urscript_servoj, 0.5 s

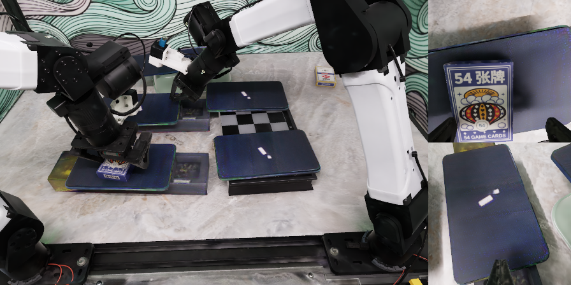R joints 38 122 90 -22 -24 -28, 378 77 86, 18 66 -73, 96 -27 -1, 0. L joints -41 70 45 -54 -3 -26, 174 165 84, 18 -9 -98, -25 -97 4, 90. Camera -218 -13 508, 71 -1 -70, -3 -100 -2
servoj([0.6549, 2.1314, 1.5644, -0.3791, -0.4273, -0.4923]) # right
rq_move(255) # right
servoj([-0.7076, 1.2207, 0.7813, -0.9413, -0.0500, -0.4575]) # left
rq_move(1) # left

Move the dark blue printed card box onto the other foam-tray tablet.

servoj([-0.6571, 1.2187, 0.7975, -0.9317, -0.1161, -0.4364]) # left
rq_move(2) # left
